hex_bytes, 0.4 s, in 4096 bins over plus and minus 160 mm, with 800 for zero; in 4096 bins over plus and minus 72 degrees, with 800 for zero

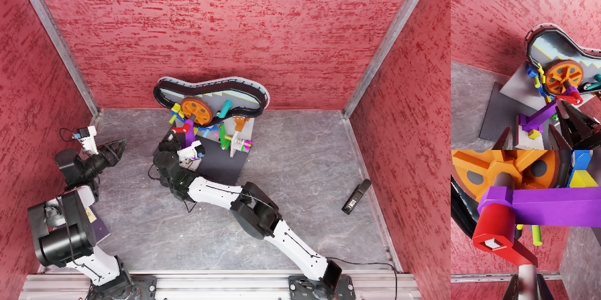R -169 784 600, -8 4 100, 3 100 -4, 16. L -330 760 549, 53 9 84, 68 -65 -35, 35. Camera 962, 2 82 57, 100 -3 0

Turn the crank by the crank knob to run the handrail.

82C80C7F97E780D7DFDF38008008008008008009FC
